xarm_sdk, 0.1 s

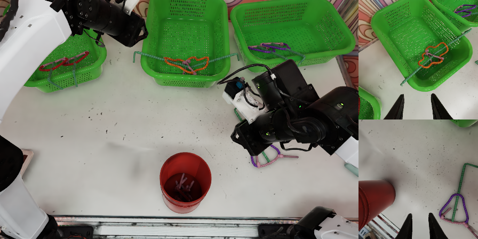R 214 -142 163, 26 32 -91, 60 -79 -10, 22. L 452 95 242, 51 -41 -76, -62 -79 0, 34. Camera -16 15 690, 45 -3 -89, -1 -100 3
right.set_servo_cartesian([213.9, -141.8, 162.9, -173.5, -23.4, 34.4])
right.set_gripper_position(204)
left.set_servo_cartesian([451.9, 94.6, 241.8, 179.9, -41.0, -38.2])
left.set_gripper_position(315)

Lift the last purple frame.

right.set_servo_cartesian([213.7, -179.4, 133.4, -176.9, -14.5, 33.0])
right.set_gripper_position(211)
left.set_servo_cartesian([457.0, 100.7, 259.0, 176.1, -45.4, -26.1])
left.set_gripper_position(320)
